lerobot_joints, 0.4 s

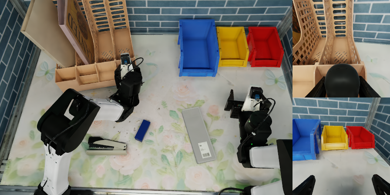R joints 0 91 12 69 9 -3, 365 -329 109, 97 -15 -18, -14 -99 8, 88. L joints -33 124 62 44 -42 -12, 499 111 85, 95 18 -24, 18 -98 -1, 49. Camera -26 -11 837, 45 5 -89, 3 -100 -4
{"right_j1.pos": -0.4, "right_j2.pos": 90.8, "right_j3.pos": 11.9, "right_j4.pos": 68.8, "right_j5.pos": 8.9, "right_j6.pos": -2.6, "right_grip.pos": 100, "left_j1.pos": -33.3, "left_j2.pos": 124.3, "left_j3.pos": 61.9, "left_j4.pos": 43.9, "left_j5.pos": -42.2, "left_j6.pos": -11.9, "left_grip.pos": 56}

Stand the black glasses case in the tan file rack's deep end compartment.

{"right_j1.pos": -0.4, "right_j2.pos": 90.8, "right_j3.pos": 11.9, "right_j4.pos": 68.8, "right_j5.pos": 8.9, "right_j6.pos": -2.6, "right_grip.pos": 100, "left_j1.pos": -33.0, "left_j2.pos": 124.4, "left_j3.pos": 61.8, "left_j4.pos": 43.3, "left_j5.pos": -41.9, "left_j6.pos": -12.2, "left_grip.pos": 49}
